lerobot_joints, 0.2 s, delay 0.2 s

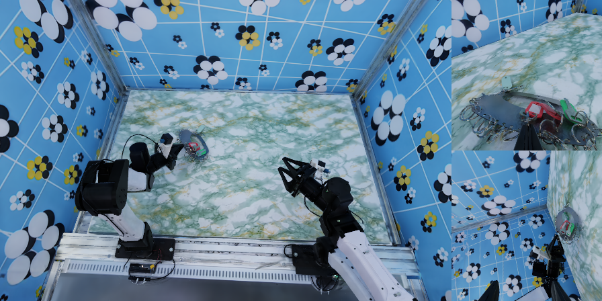R joints 17 34 12 15 -26 101, 244 -155 205, 73 68 -10, -24 12 -96, 46. L joints 6 98 24 53 43 19, 372 221 84, 73 -62 -28, -66 -75 -5, 1. Camera -115 12 918, 50 3 -87, 5 -100 -1
{"right_j1.pos": 17.1, "right_j2.pos": 33.8, "right_j3.pos": 12.5, "right_j4.pos": 15.3, "right_j5.pos": -26.3, "right_j6.pos": 101.3, "right_grip.pos": 50, "left_j1.pos": 5.6, "left_j2.pos": 98.1, "left_j3.pos": 23.6, "left_j4.pos": 53.0, "left_j5.pos": 42.8, "left_j6.pos": 18.6, "left_grip.pos": 1}

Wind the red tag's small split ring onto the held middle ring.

{"right_j1.pos": 17.1, "right_j2.pos": 33.8, "right_j3.pos": 12.5, "right_j4.pos": 15.3, "right_j5.pos": -26.3, "right_j6.pos": 101.3, "right_grip.pos": 50, "left_j1.pos": 7.5, "left_j2.pos": 105.7, "left_j3.pos": 21.0, "left_j4.pos": 58.0, "left_j5.pos": 43.3, "left_j6.pos": 18.7, "left_grip.pos": 0}
